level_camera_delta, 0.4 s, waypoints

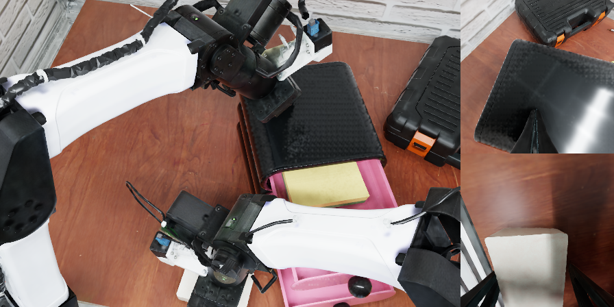R -12 750 227, -15 99 4, 33 1 94, 86. L 94 566 459, 56 79 27, 44 0 -90, 0. Camera 766, 1 84 54, 100 -1 0

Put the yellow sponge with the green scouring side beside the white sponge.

R501463502501501499501 L497512498497500504500
